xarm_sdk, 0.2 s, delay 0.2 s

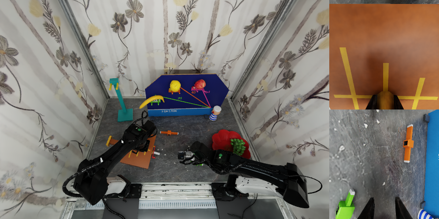R 189 -81 124, 53 33 -78, 82 0 57, 28. L 212 223 134, 18 17 -97, -18 -96 -21, 22. Camera -119 86 912, 63 -2 -78, -1 -100 1
right.set_servo_cartesian([188.5, -80.9, 124.3, 144.0, -15.6, 101.3])
right.set_gripper_position(247)
left.set_servo_cartesian([212.3, 223.3, 133.9, -168.0, -8.1, -12.3])
left.set_gripper_position(194)

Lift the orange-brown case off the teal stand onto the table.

right.set_servo_cartesian([188.5, -80.9, 124.3, 144.0, -15.5, 101.3])
right.set_gripper_position(241)
left.set_servo_cartesian([216.4, 202.5, 97.4, -178.1, -1.5, -2.4])
left.set_gripper_position(0)
